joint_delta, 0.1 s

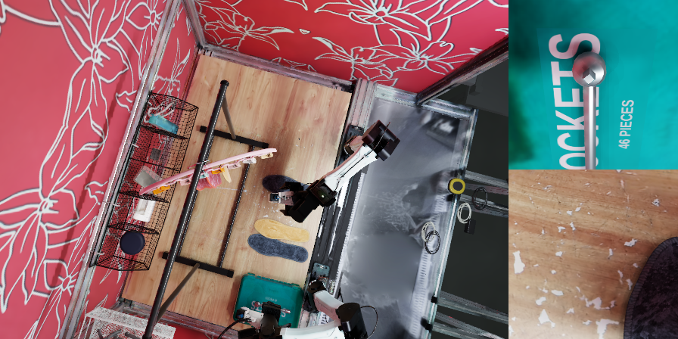R joints 61 93 61 -33 21 43, 239 -8 87, 51 17 -84, 24 -97 -6, 84. L joints 29 79 66 -78 -1 27, 187 414 134, -1 -1 -100, 5 -100 1, 62. Camera 350 20 1314, 3 -9 -100, -96 -27 0

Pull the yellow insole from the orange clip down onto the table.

R388374319873516237506 L500500500500500500501
